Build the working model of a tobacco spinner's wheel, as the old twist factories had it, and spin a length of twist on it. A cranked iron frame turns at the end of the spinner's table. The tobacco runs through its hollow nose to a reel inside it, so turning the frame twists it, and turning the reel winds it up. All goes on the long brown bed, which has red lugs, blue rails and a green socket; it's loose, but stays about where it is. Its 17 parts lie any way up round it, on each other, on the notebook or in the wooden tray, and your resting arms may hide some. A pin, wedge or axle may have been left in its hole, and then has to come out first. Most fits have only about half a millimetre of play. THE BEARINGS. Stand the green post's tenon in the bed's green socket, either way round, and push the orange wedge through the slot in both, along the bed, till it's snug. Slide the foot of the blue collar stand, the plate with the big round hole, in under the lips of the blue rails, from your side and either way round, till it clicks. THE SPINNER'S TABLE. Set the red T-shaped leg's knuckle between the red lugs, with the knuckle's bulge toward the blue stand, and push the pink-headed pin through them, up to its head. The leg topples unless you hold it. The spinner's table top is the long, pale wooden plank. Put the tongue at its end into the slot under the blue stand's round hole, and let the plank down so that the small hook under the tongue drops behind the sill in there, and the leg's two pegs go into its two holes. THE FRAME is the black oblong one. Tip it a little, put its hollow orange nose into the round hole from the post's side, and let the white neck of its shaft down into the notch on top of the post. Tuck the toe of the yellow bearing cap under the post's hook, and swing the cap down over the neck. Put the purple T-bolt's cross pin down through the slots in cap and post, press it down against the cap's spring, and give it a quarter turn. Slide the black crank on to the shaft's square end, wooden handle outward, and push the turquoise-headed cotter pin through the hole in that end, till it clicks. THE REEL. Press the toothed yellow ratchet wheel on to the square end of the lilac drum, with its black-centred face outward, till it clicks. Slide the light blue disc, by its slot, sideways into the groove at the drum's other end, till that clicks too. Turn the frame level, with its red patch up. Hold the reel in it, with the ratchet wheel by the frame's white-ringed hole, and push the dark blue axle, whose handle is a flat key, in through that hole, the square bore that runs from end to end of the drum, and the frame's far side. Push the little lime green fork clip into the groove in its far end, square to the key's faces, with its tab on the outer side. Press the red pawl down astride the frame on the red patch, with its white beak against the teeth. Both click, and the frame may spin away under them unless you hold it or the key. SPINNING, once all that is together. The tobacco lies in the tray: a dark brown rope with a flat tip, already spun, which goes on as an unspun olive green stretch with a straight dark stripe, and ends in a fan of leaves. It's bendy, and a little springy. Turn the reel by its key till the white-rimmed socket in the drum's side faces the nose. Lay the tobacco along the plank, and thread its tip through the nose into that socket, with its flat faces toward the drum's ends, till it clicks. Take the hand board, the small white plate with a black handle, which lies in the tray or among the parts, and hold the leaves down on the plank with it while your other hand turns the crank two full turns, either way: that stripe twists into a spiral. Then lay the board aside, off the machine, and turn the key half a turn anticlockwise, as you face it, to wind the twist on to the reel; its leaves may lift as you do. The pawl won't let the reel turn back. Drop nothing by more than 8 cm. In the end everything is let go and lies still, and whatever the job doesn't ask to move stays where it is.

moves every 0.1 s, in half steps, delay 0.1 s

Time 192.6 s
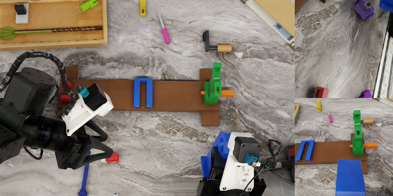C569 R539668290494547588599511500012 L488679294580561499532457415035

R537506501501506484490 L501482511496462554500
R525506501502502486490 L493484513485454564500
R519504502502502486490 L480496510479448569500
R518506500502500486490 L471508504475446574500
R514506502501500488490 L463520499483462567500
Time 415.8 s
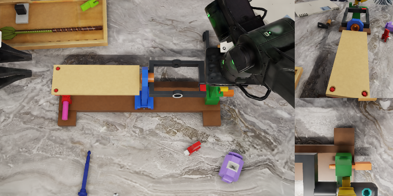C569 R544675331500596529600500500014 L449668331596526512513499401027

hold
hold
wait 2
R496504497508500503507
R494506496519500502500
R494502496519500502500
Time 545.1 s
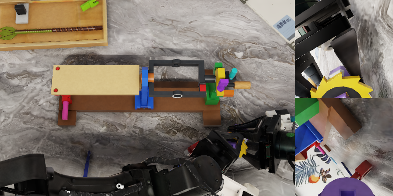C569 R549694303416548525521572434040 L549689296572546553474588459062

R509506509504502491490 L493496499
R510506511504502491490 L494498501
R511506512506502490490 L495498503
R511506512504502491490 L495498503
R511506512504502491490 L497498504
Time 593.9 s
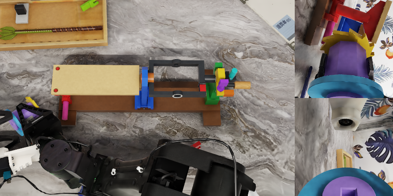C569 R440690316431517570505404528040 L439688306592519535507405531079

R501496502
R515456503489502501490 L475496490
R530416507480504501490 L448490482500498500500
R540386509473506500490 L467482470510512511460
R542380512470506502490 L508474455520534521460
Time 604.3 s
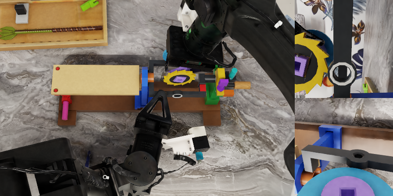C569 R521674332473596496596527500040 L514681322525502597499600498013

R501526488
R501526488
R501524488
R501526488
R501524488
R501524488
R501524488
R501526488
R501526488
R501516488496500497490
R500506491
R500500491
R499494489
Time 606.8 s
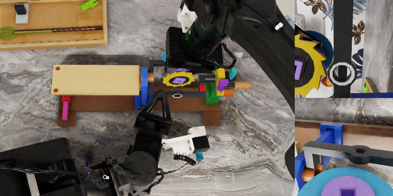C569 R520673331473596495596527500040 L514681322525502597499600498013

R501504497
R502508495
R502514495
R502520495
R501512497
R498510501
R499510503
R500508500
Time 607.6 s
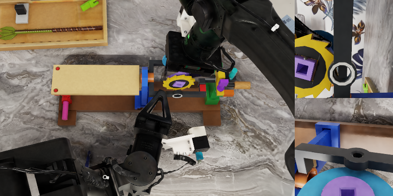C569 R520677331474596494597526500040 L514681322525502597499600498013

R500504500
R500500500
hold
hold
hold
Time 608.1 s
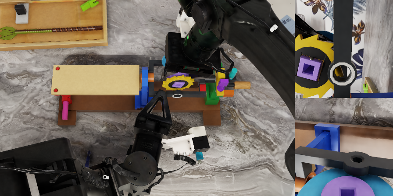C569 R520678331474596495596526500040 L514681322525502597499600498013

hold
hold
hold
R501498497
hold
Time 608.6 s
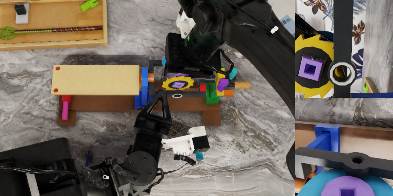C569 R520678331473596496596527500040 L514681322525502597499600498013

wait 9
R500500500
R500502500
R501504502
R499508503
R500510504
R498512505
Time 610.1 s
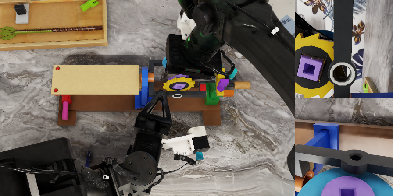C569 R521678330474596495596526500040 L514681322525502597499600498013

R498514505
R496516506
R496518506
R497520508
R497524508
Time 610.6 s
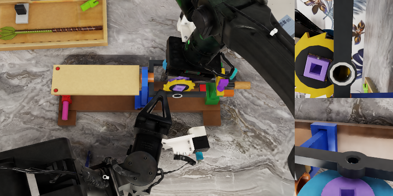C569 R521679330474596495596526500040 L514681322525502597499600498013

R496530506
R498536505
R500500500500500500490
hold
hold
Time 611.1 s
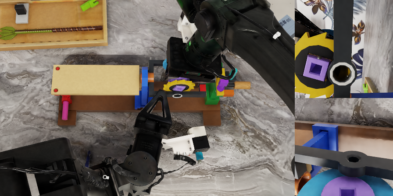C569 R521679330473596497596527500040 L514681322525502597499600498013

hold
R498500505
R497498508498500496490
R495498512
R494504514
R497516508
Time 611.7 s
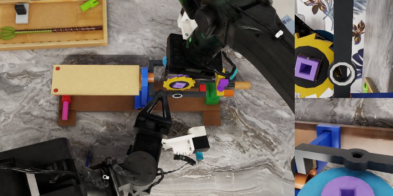C569 R520676331472596498596528501040 L514681322525502597499600498013

R500522504
R500518504
R498516505
R497516508
R498514505
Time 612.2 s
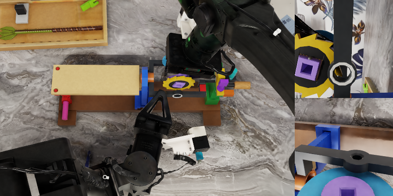C569 R521677331473596497596527501040 L514681322525502597499600498013

R498508505
R498506505
R498502505
R498500505
hold
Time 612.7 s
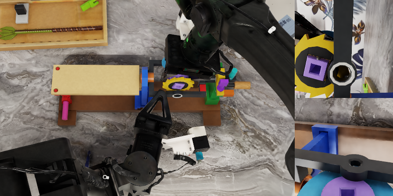C569 R521679331475597495597526500040 L514681322525502597499600498014

hold
R501502502
R499504503
R499508503
R500510504
R499516503
R499520503
R499524503
R499526503503502501490
R500522504
R500522504
R498520505
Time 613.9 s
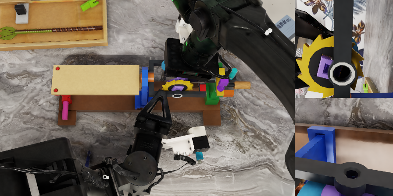C569 R521682331475597495597525500040 L514681322525502597499600498014

R498518505
R498514505
R498510505
R498510505
R500508504
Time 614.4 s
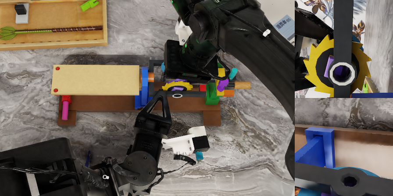C569 R520684331474597495597526500040 L514681322525502597499600498014

R500504504
R500500504
R500498504
R500498504
R499498503
R499498503
R499498503
R499496503
R499496503
R499496503
R499498503
R499498503
R499498503
R499498503
R499498503
R499498503
R501496502
R501494497
R501494497
R501494497
R502494499
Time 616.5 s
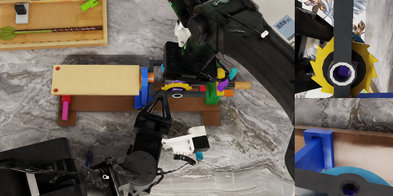C569 R520685331475597495597525500040 L514681322525502597499600498014

R501494497
R501494497
R501494497
R501494497
R501494497
R501494497
R501496497
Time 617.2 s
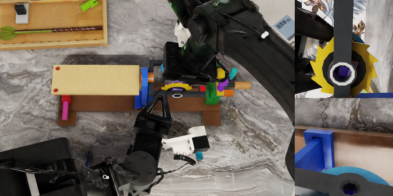C569 R520685331474597496597526500040 L514681322525502597499600498014

R501498497
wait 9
R502502495
R504502494
R504502494
R504502494
R504504494
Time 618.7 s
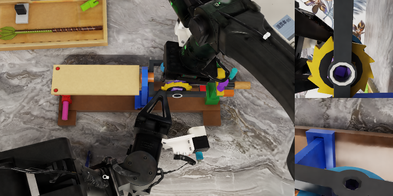C569 R520684331474596497597526500040 L514681322525502597499600498014

R504504494
R504506494
R504504494
R504504494
R504502494
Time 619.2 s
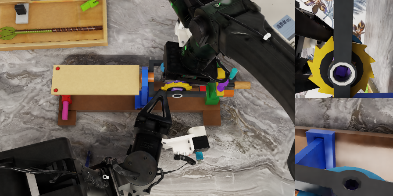C569 R520685331474596497596526500040 L514681322525502597499600498014

R504502494
R502502495
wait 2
L500500500500500500518
L500500500500500500518
L500500500499500498515
L500494500499500494500
L500490500500500491500
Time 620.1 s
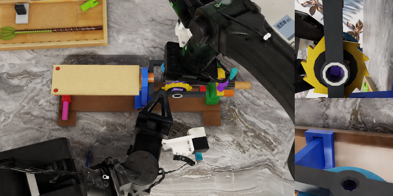C569 R520685331474596497597526500040 L514683322525503597495600498030

L500490500500500491500
L500488500500500491500
L500488500501500493500
L500490500501500493500
L500490500
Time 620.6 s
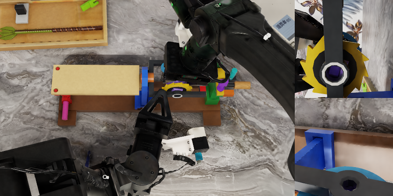C569 R520685331474597497597526500040 L514683322525504597496600497030

L500490500
L500490500
L500490500
L500494500
hold
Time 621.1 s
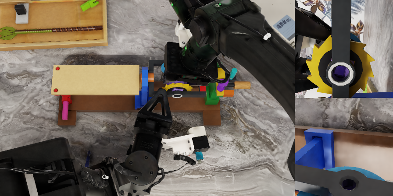C569 R520685331474597497597526500040 L514681322525503597499600498030

hold
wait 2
L491502469
L481502438
L474504432493496495528
L473502444485492488528
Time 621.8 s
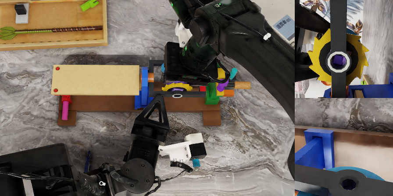C569 R520685331474597497597526500040 L512682316527503596498600497036

L469504471480486483515
L464518483475484486500
L465534484473484491500
L468544481470486495500
L467544479471488497500
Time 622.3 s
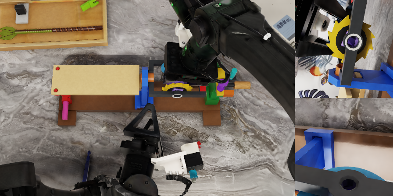C569 R520685331474597497597526500040 L508679310523512597515598484057

L465542480471488497500
L465538480472486494500
L467536479472486494500
L468532478470486490500
L468528476469486489500
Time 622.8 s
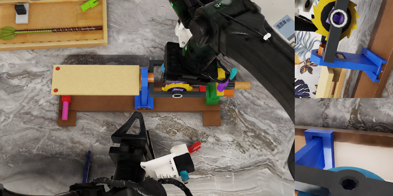C569 R520685331474597497597526500040 L503683307519525595523593471057

L464530474466486486500
L462532470460486484500
L453538461451482480500
L445542454444480475500
L436544445435476470500
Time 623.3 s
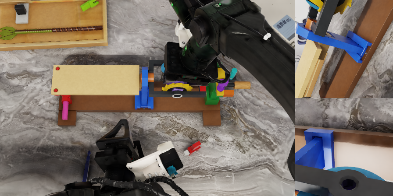C569 R520685331474597497597526500040 L497686302516542589541579455057

L428548438429474467500
L427546432424472465500
L426546426419472465500
L430542426428458474500
L437538425437448483500
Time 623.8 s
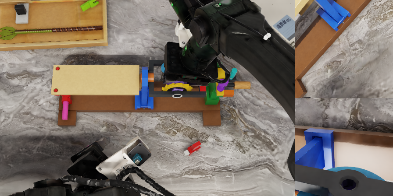C569 R520685331474597497597526500040 L488687291525571566571533438057

L445526420443436489500
L453508418447428489500
L456496419449422488500
L450498420450418490500
L438516424470428499500
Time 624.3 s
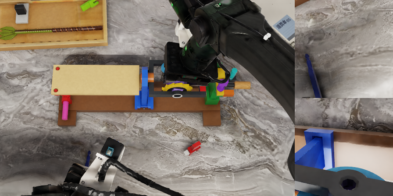C569 R520685331474597497597526500040 L485687279518585549592503460057

L433532426491440509500
L423564438527462522500
L415584456557474532500
L421566491556482530500
L444524518543484518500
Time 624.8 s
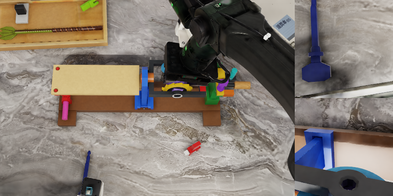C569 R520685331474597497597526500040 L477701260503583555598508482057

L468486534528486506500
L474480529521492510500
L473484525516498514500
L471484522515500517500
L472488519514500518500
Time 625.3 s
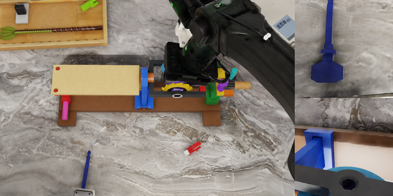C569 R520685331474597497597526500040 L476700263503579562599505489057

L476490515509500518500
L480494510506500515500
L489496505503502510500
L494498501
hold
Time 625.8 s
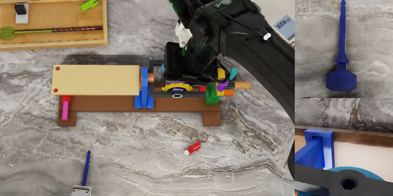C569 R520685331474597497597526500040 L473699265498576565599512490057

hold
hold
hold
hold
hold
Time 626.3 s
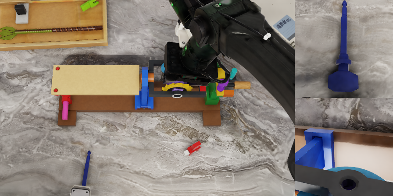C569 R520685331474597497597526500040 L473699265497576565599513490057

L501512506498498492500
L500518513498498487500
L500524518499498485500
L503522519498498483500
L510518515500500482500
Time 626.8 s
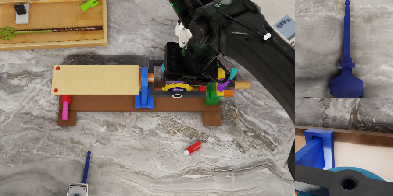C569 R520685331474597497597526500040 L471701267498576565599511490057

L509516513499500485500
L509514513500500487500
L509514513500500487500
L509514513501500488500
L507510510500500491500
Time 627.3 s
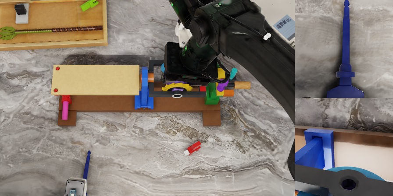C569 R520685331474597497597526500040 L472704269502576565599506490057

L507504505500500491500
L506502504501500493500
L504502503501500493500
L502502504
L502502504
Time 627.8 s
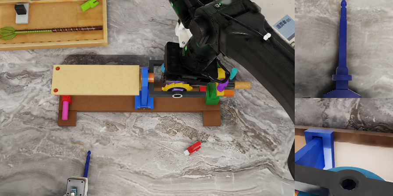C569 R520685331474597497597526500040 L472705270503576565599504490057

hold
hold
hold
hold
hold
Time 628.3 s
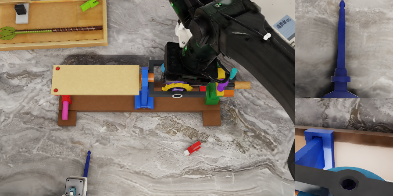C569 R520685331474597497597526500040 L473705270505576565600502490057

L498500501
L496500502
hold
hold
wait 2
L500500500499500503460
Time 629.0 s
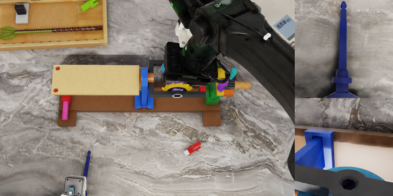C569 R520685331474597497597526500040 L472705270505576565600502490057

L500500500501500502460
L500500500501500502460
L500500500501500502465
L500500500501500502465
L500500500501500502465
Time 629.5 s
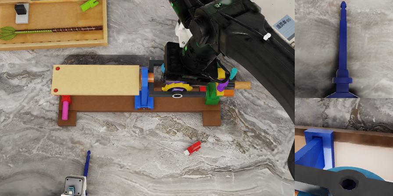C569 R520685331474597497597526500040 L472705270505576565600502490035

hold
hold
hold
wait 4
L502464499
L504430500
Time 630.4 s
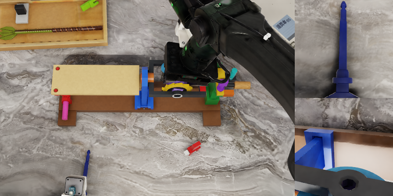C569 R520685331474597497597526500040 L472705270504576565599503490035

L521414496504504478490
L531418495509506461490
L542438494517510446490
L559450492522510433490
L566458493521510426490
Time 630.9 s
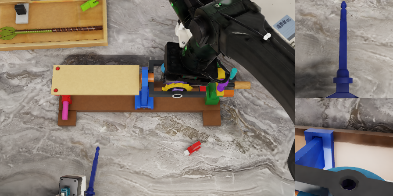C569 R520685331474597497597526500040 L478691269521571567598484486035

L572458495520508425490
L572458495514506427490
L569458494514506432490
L563460495512506440490
L558460495511508443490
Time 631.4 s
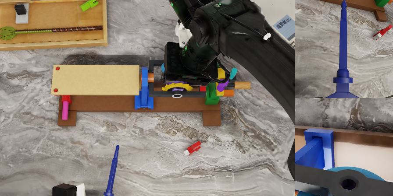C569 R520685331474597497597526500040 L487687268547551572586454477035

L553462498509506448490
L548462498508506451490
L551460499503504453490
L550464501500502455490
L558466508490498454490
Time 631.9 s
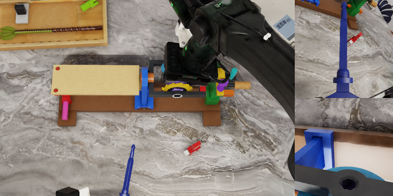C569 R520685331474597497597526500040 L495684267561534572571436470035

L565466514483494450490
L579468522473494444490
L596468525467496436490
L621464534458496423490
L638460537452496410490
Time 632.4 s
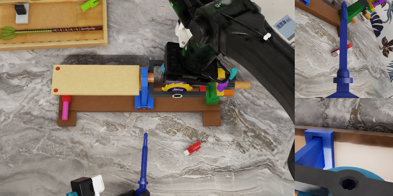C569 R520685331474597497597526500040 L505685274560529575560422482035

L610456522460500422490
L576452504472506438490
L541452497484510456490
L529462503491508469490
L522470511494508476490
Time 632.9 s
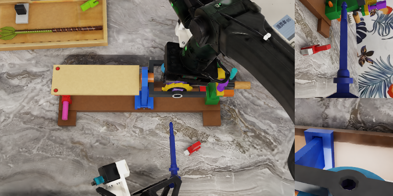C569 R520685331474597497597526500040 L518684280564524573536407499035

L519472515495506478490
L519474515497508481490
L518476513498508483490
L516476514499510485490
L516476514499510485490
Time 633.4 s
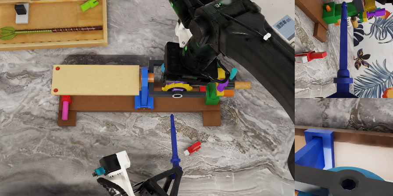C569 R520685331474597497597526500040 L519683284564523574533406501035

L514476515499510485490
L514478513500510487490
L515478512500510487490
L514478513501510488490
L514478515502510486490
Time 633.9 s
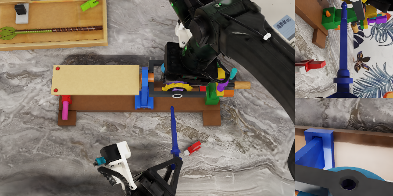C569 R520685331474597497597526500040 L519683288564523573533406502035

L514476515502510486490
L515476508502510486490
L515474499502510486490
L517474494502510486490
L514474493502508486490
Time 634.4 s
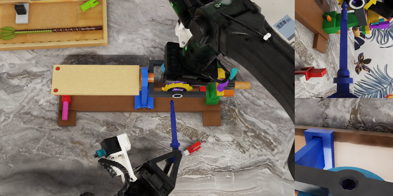C569 R520685331474597497597526500040 L519684291564524573533406502035

L515472494502508486490
L515472494502508486490
L513474495503506487490
L510476497503504487490
L504482500502502490490
